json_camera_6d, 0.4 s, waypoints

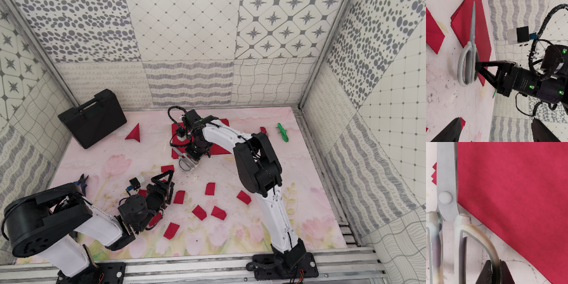R -71 58 918, -21 45 87, 64 -61 47, 9. L -152 134 771, 42 -61 67, 9 -71 -70, 71. Camera 794, 0 -62 -79
{"right": {"position": [-0.071, 0.058, 0.918], "rotation": [-0.739, -0.654, 0.162, 0.641, -0.609, 0.467], "gripper": 0.009}, "left": {"position": [-0.152, 0.134, 0.771], "rotation": [-0.906, -0.349, 0.241, 0.087, -0.708, -0.701], "gripper": 0.071}}

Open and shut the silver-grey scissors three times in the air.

{"right": {"position": [-0.075, 0.076, 0.931], "rotation": [-0.755, -0.629, 0.186, 0.627, -0.611, 0.483], "gripper": 0.000}, "left": {"position": [-0.157, 0.129, 0.762], "rotation": [-0.909, -0.331, 0.252, 0.052, -0.691, -0.721], "gripper": 0.072}}
